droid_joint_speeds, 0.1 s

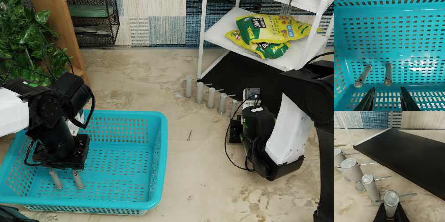R joints 25 116 26 68 23 9, 393 -190 24, 93 1 -37, 1 -100 0, 13. L joints -28 64 44 -60 -5 -22, 181 227 95, 17 0 -99, -8 -100 -1, 39. Camera -244 0 713, 69 2 -72, 2 -100 -2

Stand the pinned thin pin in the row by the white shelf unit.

[-0.02, -0.02, -0.02, 0.00, -0.01, -0.01, 1.00, -0.01, 0.01, 0.04, 0.03, -0.01, -0.02, 0.58]
